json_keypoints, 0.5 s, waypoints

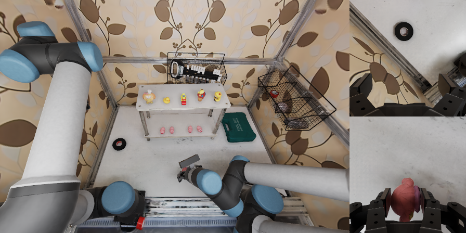R 139 18 117, 43 21 -88, 44 -90 0, 38. L 322 483 439, -1 0 -100, -68 -73 1, 85. Camera -132 81 880, 65 -1 -76, 0 -100 1
{"right": {"points": [87.1, -7.8, 222.5, 126.5, 43.6, 117.4, 152.0, -8.2, 117.5]}, "left": {"points": [323.2, 482.8, 558.7, 285.9, 444.2, 439.3, 357.6, 520.9, 438.2]}}

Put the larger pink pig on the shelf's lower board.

{"right": {"points": [126.2, -7.1, 251.1, 174.5, 26.4, 146.0, 183.0, 8.3, 146.0]}}
